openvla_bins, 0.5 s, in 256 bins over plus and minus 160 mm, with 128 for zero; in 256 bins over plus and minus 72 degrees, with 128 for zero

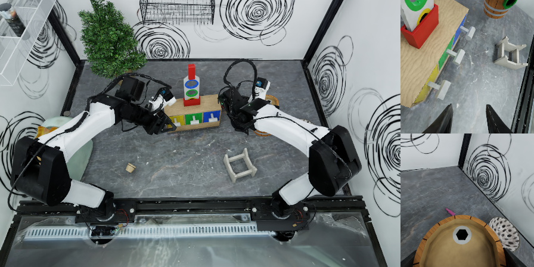R 231 -100 869, 59 -33 73, 80 35 -49, 93. L -105 -32 848, 66 26 70, 51 52 -68, 39. Camera 881, 1 -51 -86

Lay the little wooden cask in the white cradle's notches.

87 136 89 81 124 77 142 128 128 128 128 128 128 107
